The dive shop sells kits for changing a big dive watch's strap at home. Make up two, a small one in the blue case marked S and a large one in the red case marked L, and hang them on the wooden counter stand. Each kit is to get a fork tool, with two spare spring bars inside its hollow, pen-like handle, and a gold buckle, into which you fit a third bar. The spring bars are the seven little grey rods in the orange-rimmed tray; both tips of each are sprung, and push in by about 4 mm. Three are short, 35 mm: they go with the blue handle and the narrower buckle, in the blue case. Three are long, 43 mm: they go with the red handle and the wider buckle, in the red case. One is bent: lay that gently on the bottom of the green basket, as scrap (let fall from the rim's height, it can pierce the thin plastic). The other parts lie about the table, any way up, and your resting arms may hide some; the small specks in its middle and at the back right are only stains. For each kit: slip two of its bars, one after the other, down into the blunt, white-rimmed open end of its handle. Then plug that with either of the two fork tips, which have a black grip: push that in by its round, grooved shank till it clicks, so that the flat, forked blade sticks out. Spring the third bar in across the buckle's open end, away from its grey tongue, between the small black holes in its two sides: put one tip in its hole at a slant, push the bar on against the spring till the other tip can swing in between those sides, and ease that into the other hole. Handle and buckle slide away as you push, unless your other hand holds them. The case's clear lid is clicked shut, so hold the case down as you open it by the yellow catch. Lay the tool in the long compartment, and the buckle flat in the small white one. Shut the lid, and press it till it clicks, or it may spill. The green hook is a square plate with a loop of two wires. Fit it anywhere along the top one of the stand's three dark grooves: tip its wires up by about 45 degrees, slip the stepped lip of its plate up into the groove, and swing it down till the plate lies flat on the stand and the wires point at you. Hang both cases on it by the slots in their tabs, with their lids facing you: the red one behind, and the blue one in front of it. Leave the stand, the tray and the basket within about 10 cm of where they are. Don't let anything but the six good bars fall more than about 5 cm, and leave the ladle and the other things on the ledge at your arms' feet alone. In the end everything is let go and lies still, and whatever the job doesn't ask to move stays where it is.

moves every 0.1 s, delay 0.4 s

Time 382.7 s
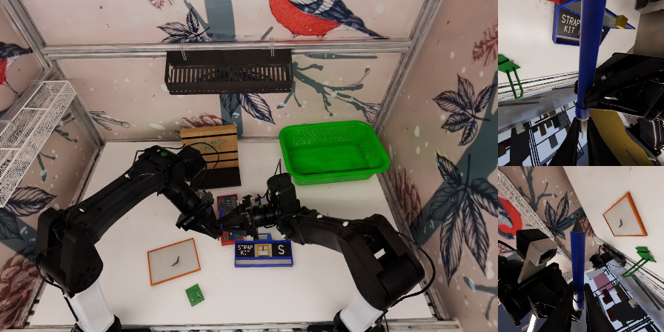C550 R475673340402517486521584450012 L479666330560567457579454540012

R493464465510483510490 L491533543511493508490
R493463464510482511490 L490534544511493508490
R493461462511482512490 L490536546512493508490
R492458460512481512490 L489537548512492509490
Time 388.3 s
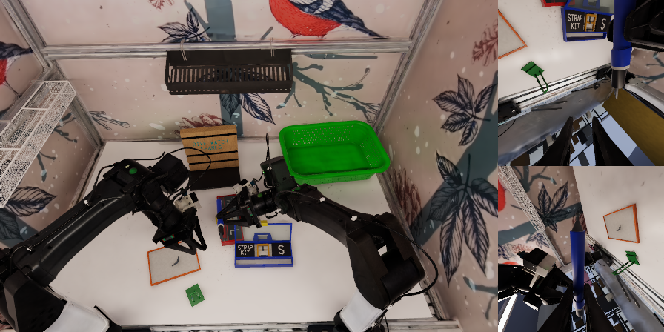C550 R477669342408529475535591478013 L468662317549582471586450503026

R523524479510479486490 L490516496522516507500
R523523479509479486490 L491516497523516507500
R523523480509479486490 L491516497523516507500
R522522481509480486490 L491516498523516507500
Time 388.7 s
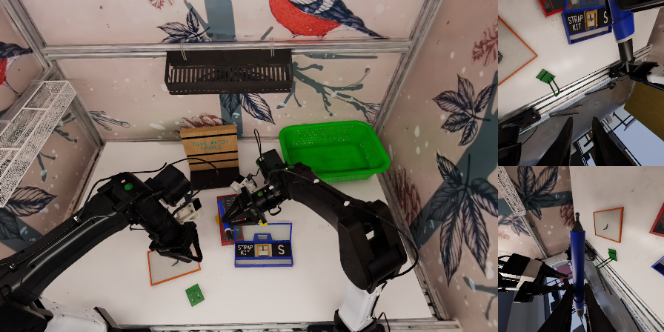C550 R481671340416542464544590501013 L466665313540589480587456479026

R522522482509480485490 L491517498523515506500
R522522483509480485490 L491517498523515506500
R522523484509480485490 L492518499524515506500
R521524482509479485490 L493517500524515506500
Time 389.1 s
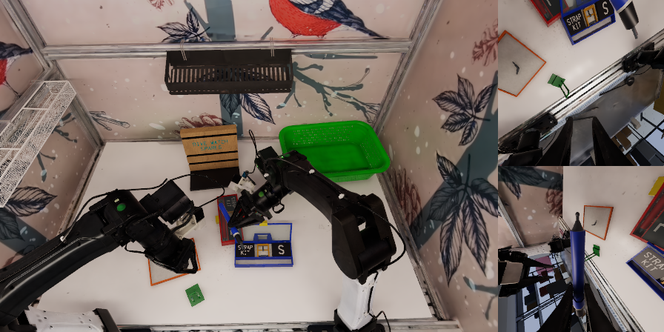C550 R486674338428556460549583526013 L463668308533594492583467455026

R520525482509479484490 L494519500524514506500
R520525483510479484490 L495521500524514505500
R521524484510480485490 L495525500525513505500
R522523484510480485490 L496527501525513504500
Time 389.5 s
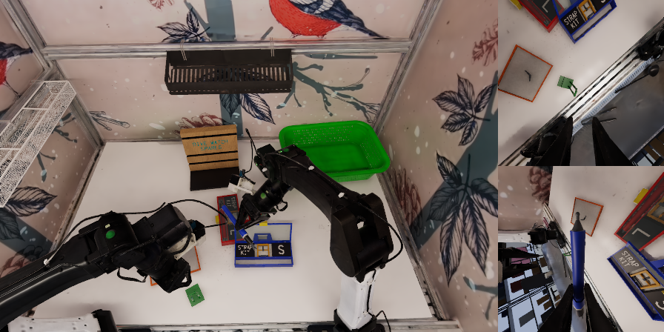C550 R490677338440569460550572549013 L459672303527596505574482435026

R523523484511480485490 L498533503525512503500
R523523482511480485490 L500537505525511503500
R524523482512480485490 L506535512519506501500
R524523484513480485490 L512530518514502498500
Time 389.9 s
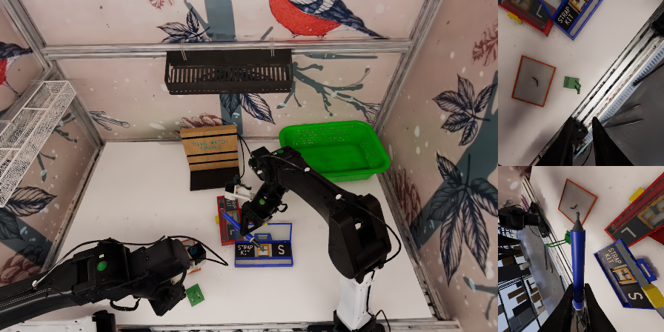C550 R494682338454581463545557569013 L456679297524595518561500421026

R524524486513480485490 L514516519509498496500
R524526487513481485490 L512509516507498496500
R524527488513481485490 L509503512506498497500
R525528488514481486490 L506504510505498499500
